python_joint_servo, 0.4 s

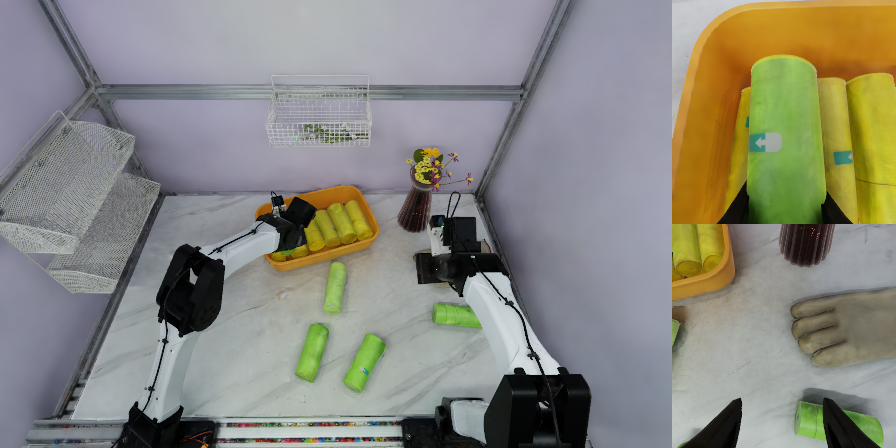R joints 0 74 59 -40 -2 -4, 336 -296 167, 55 4 -83, 7 -100 0, 58. L joints -32 133 106 -36 -29 -43, 507 87 65, 59 20 -78, 31 -95 -1, 35. Camera -114 -58 883, 63 -1 -77, -1 -100 0
right.servo_j([-0.006, 1.286, 1.023, -0.707, -0.036, -0.069])
right.gripper.move(0.058)
left.servo_j([-0.553, 2.314, 1.848, -0.631, -0.504, -0.744])
left.gripper.move(0.035)

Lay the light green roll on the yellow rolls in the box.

left.servo_j([-0.555, 2.326, 1.868, -0.633, -0.513, -0.748])
left.gripper.move(0.015)
